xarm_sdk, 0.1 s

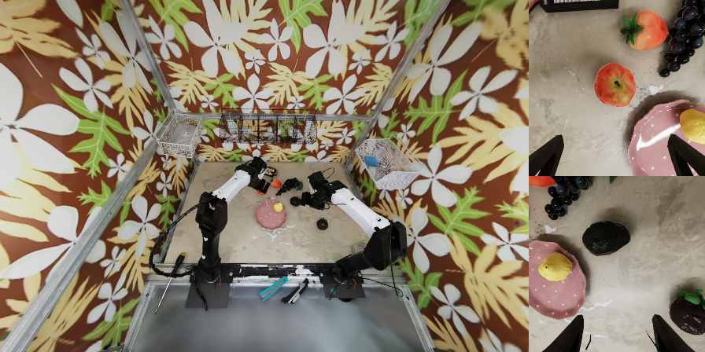R 302 -170 140, 24 17 -95, -13 -97 -21, 65. L 425 94 127, 32 -17 -93, -45 -89 1, 95. Camera -114 60 885, 63 0 -77, 0 -100 0
right.set_servo_cartesian([302.4, -169.5, 139.7, -167.8, -12.4, -10.5])
right.set_gripper_position(582)
left.set_servo_cartesian([425.3, 94.3, 126.5, 179.4, -21.2, -26.7])
left.set_gripper_position(848)

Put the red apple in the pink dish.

right.set_servo_cartesian([304.5, -208.0, 161.8, -178.0, -24.1, 13.2])
right.set_gripper_position(586)
left.set_servo_cartesian([430.7, 94.0, 128.6, 180.0, -22.5, -26.0])
left.set_gripper_position(850)
